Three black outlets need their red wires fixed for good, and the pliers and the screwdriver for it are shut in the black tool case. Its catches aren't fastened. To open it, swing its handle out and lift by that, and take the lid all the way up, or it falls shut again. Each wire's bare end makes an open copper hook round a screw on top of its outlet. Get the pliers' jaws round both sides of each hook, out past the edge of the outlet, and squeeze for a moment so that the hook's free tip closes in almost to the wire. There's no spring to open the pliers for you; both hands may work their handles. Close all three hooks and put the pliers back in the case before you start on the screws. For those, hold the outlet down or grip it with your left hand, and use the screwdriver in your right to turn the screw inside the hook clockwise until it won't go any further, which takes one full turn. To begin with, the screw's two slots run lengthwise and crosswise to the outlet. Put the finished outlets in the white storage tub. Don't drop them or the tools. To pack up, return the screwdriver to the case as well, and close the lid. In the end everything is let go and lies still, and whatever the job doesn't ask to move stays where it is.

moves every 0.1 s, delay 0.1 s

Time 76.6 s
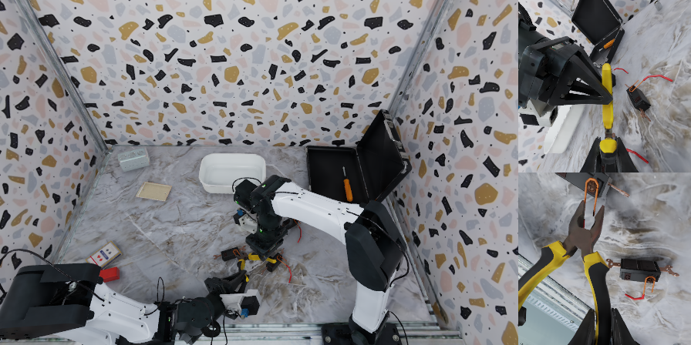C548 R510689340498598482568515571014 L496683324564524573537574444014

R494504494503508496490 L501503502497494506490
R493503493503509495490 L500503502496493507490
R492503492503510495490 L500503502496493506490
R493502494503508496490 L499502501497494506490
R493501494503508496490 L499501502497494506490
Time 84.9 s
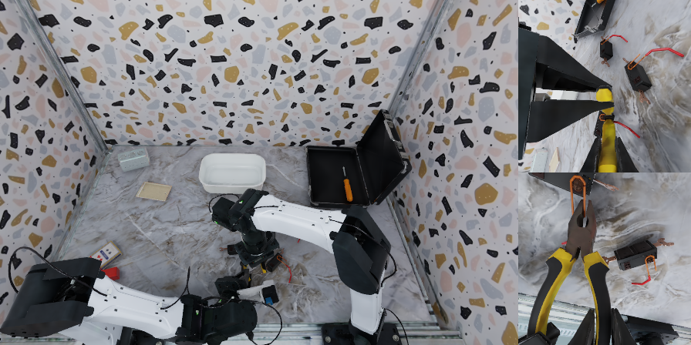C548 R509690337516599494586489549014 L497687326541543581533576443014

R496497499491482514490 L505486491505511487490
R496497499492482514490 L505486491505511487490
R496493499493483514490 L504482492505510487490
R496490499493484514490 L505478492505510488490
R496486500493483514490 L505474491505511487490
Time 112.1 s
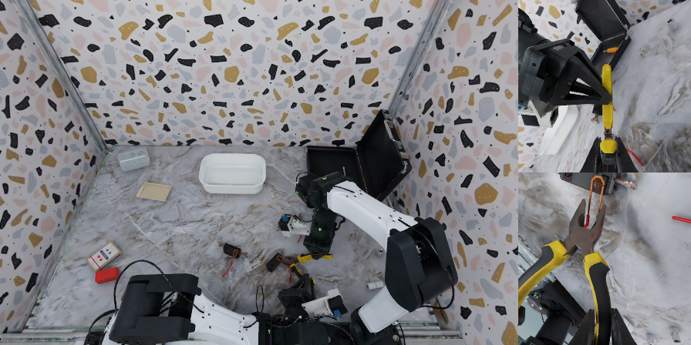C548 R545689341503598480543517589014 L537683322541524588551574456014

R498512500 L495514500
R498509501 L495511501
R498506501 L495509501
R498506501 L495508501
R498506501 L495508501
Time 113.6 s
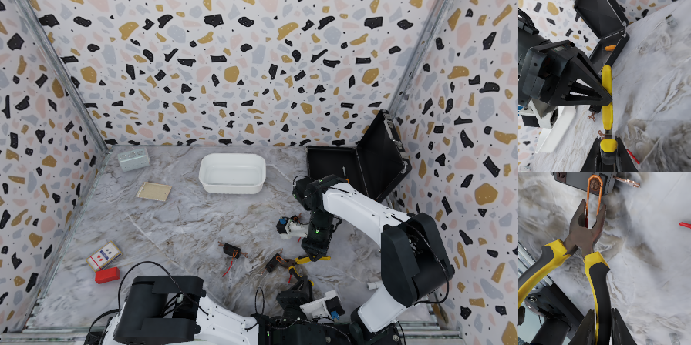C548 R544692342503598479541518589014 L537686322541524588552574456014

L498501500
L498501501
L498501501
L498502500
L498502501
L498501501
L498502501
L498502500
L498501500
R501499499502503499490 L500501502499498502490
R501498497503504498490 L501501503498496503490
R500497494505508496490 L504499505496493503490
R500496493507511494490 L506499507494491505490
R500496495507511495490 L505500506495494504490
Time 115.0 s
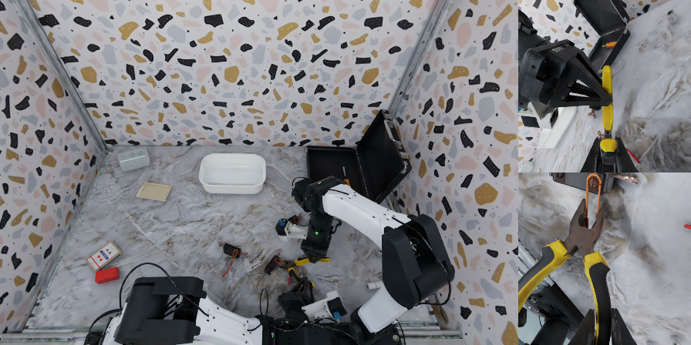C548 R544692340504598481542516589014 L538686321535526590552574458014

R499496495506512495490 L504500506494495505490
R498497495506513495490 L503501506494495505490
R498497494507514495490 L505500508493493505490
R498497494508515495490 L505501509493493506490
R499497496507514496490 L504502508493495505490
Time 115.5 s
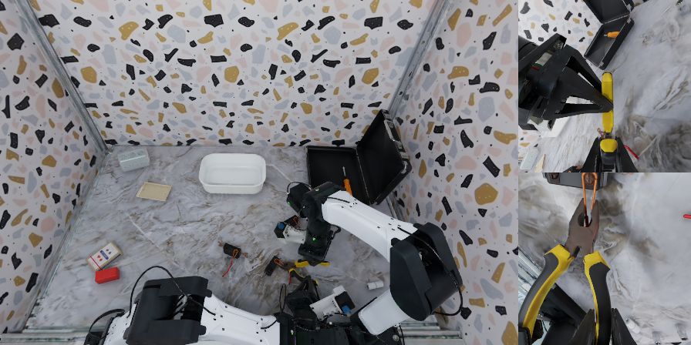C548 R544691337509599486548508587014 L539685322526532591553574459014

R498497499506513497490 L502502508494497504490
R498498500504511499490 L500502508495498503490
R498498501504511499490 L501501508496499502490
R499498501504511499490 L502501508496500502490
R499497501504511499490 L503501508496500502490
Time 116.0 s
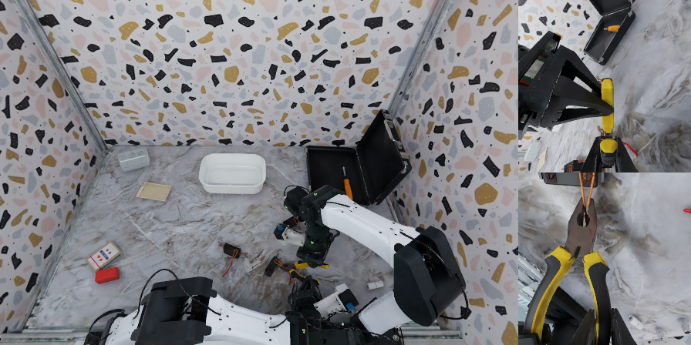C548 R543691337510599488550506587014 L539685322523534591553574459014

R500497501503511499490 L503501508496500501490
R499498502503510500490 L503501508496500500490
R498498501502508500490 L503501507497500500490
R498499500501506501490 L503501505
R498499499500504501490 L503500504
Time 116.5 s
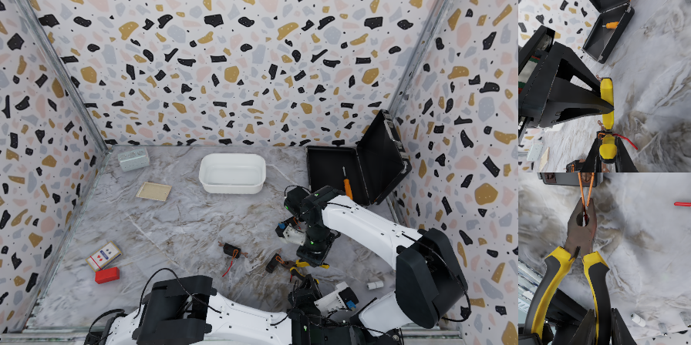C548 R544690337511599491556501583014 L539685323522536591551575458014

R497499499 L503500503
R497500498 L503500502
R497500498 L503500502
R497500498 L503499501
R497500498 L503500501
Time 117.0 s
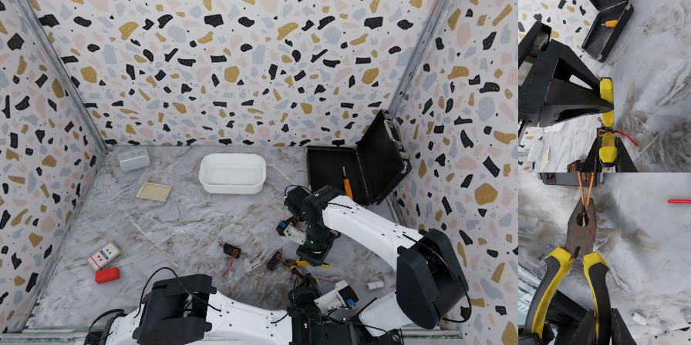C548 R544690338512599491558500582014 L539685323522537590550575457014

R497500497 L503499501
R497500497 L503499501
R497500497 L503500501
R497500497 L503500501
R497500497 L503499501
R498501501496495504490 L501500498503504495490
R500502504493491506490 L498500496506508493490
R500502506490488508490 L496500494507511491490
R501502504487485508490 L498498490506512489490
R502499504488484508490 L500496489506510488490
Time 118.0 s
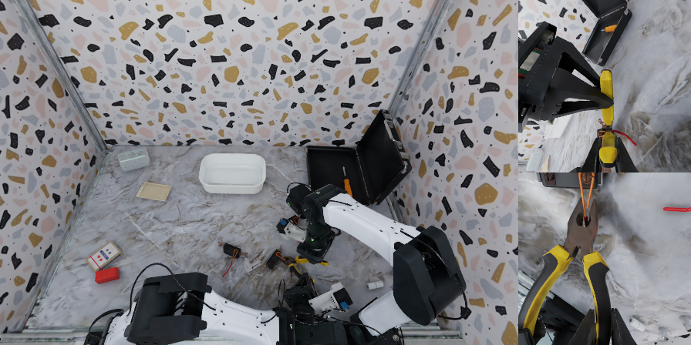C548 R545692341508599489556505583014 L537687324530532590548576457014

R501497503489484508490 L500494488506509489490
R500494499490486507490 L500491488505507491490
R498492496491488506490 L500488488503505493490
R497481495492491505490 L500477489502504494490
R497472495492493505490 L500468490501504495490
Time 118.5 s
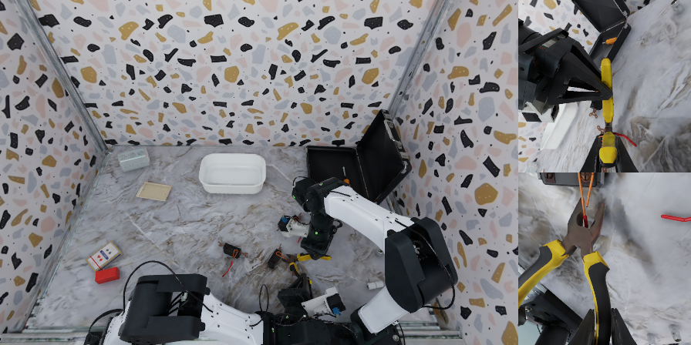C548 R546691343507599486549509587014 L537687324537525590549576458014

R501471501492497505490 L501467498500507495490
R505475506492500505490 L504471504499510495490
R508484514492503505490 L507479513499514495490
R509489520493505505490 L507485520499516495490
R510493526493507505490 L508489526499518495490
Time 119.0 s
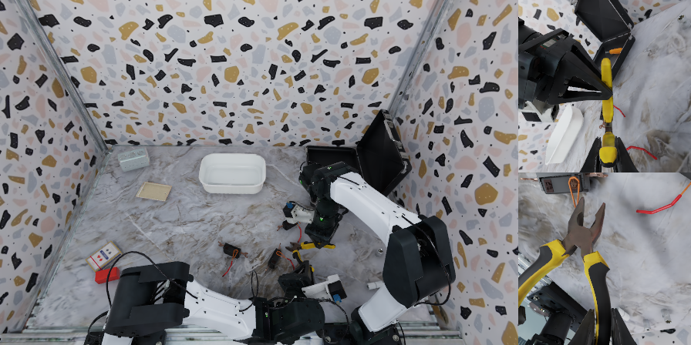C548 R549683350504599485557510581014 L538679332545526585544576453014

R511495527494508505490 L509492527499519495490
R507496518494504505490 L508493516499515495490
R506498514495503505490 L507495511499514495490
R505498511495501504490 L506496508498512494490
R505500513495501504490 L505497509498511494490
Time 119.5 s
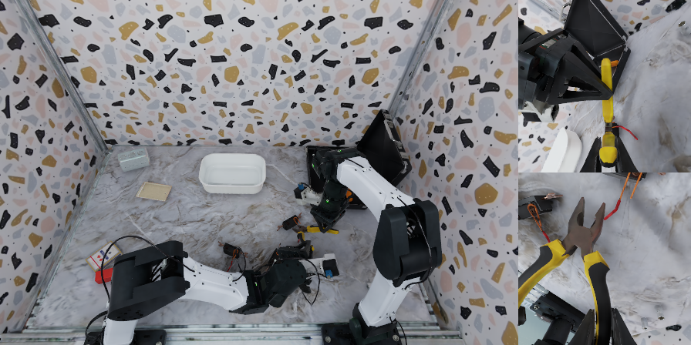C548 R555683361501599484571511570014 L540678345560527576535576445014

R502500510495499505490 L503498505498508495490
R502502507496497505490 L503500502498507494490
R501503506496496504490 L504501500499505494490
R501504506497495504490 L504502499499504494490
R500505506497494504490 L503503500499503494490
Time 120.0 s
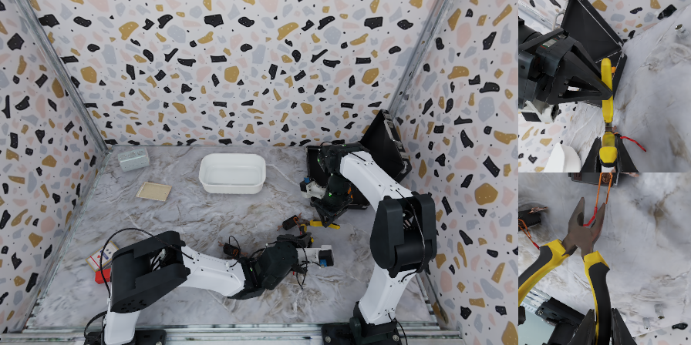C548 R557684365499598483577512563014 L541679350566528569530576442014

R500504505497494504490 L503503499499503495490
R500504506497494505490 L503502499499503495490
R499504506497494505490 L503502499499503495490
R499503504497493505490 L502502497499502495490
R498502502497492505490 L502500495499500495490
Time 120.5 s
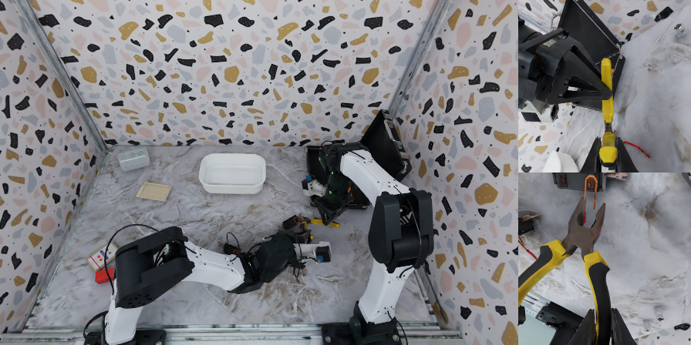C548 R558685367499598482580512559014 L542681353570528566527575440014

R497501501498491505490 L502499493499499495490
R497501500498491505490 L502499492499499496490
R497501500497491505490 L502499492499499496490
R497501500497491505490 L502499492499499496490
R497500500498491505490 L501499492499499496490
R497500500498491505490 L501498492499499496490
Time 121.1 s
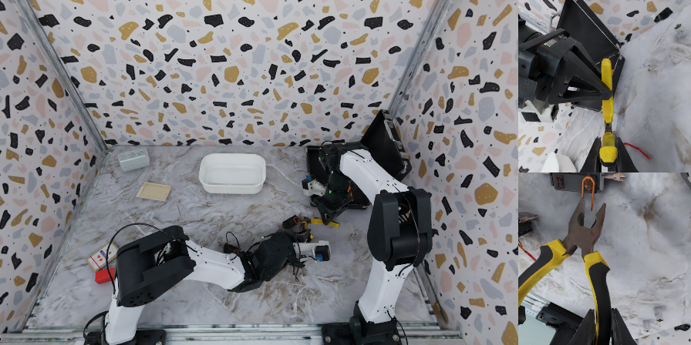C548 R558686368498598481579513560014 L542681354570527566528574439014

R497499499499492504490 L501498492499500497490
R498499498499493504490 L501498495
R499499498499495503490 L501498496
R499499499500496502490 L500499498
hold
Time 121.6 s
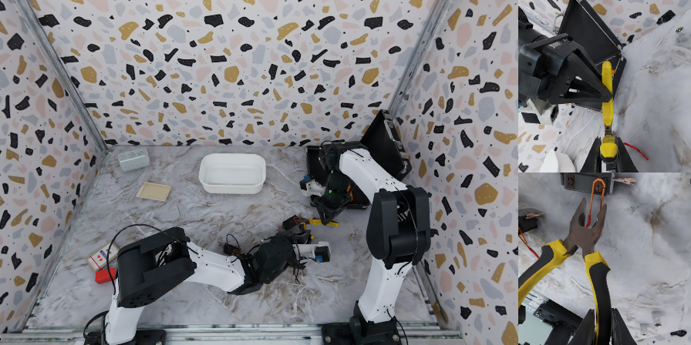C548 R557686367496598480575516565014 L542680352570525567531574440014

hold
L501501498
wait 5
R501504499502501501490 L501506497502501502490
R501509498504501502490 L501511495504501503490
R501509497504501502490 L500511496504501503490
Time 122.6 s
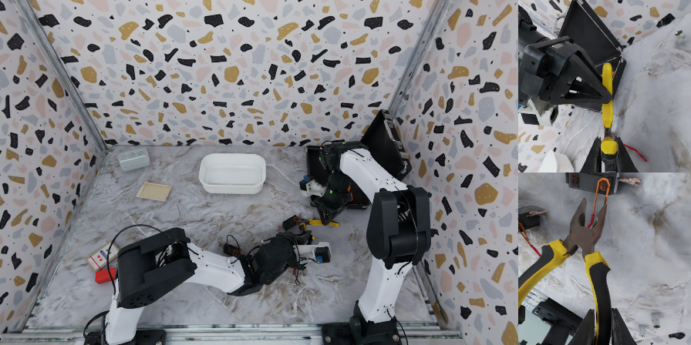C548 R556687367495598479573518566014 L541681352570526567531573439014

R502509499506500502490 L500511499506500503490
R502506501507500501490 L501509500507500502490
R502504502507500501490 L501508501507500502490
R502505503506499501490 L500508502507500501490
R502507503506499501490 L499510502506500501490
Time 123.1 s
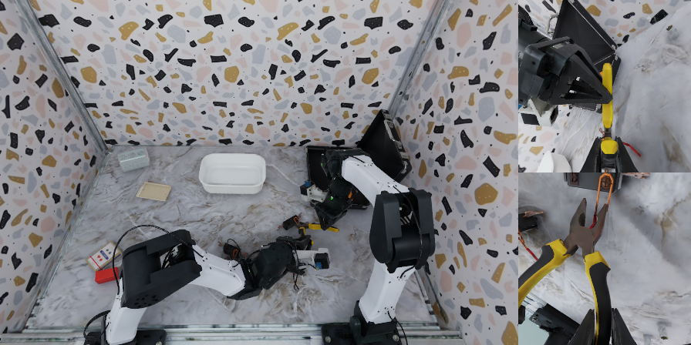C548 R557690365492598482574518565014 L542684350571525566529575441014

R501507502505499501490 L500510501505500501490
R501509502504499501490 L499511501504500501490
R501511503503499501490 L499513501503500501490
R501511503 L499513501503500502490
R501510503 L499512500
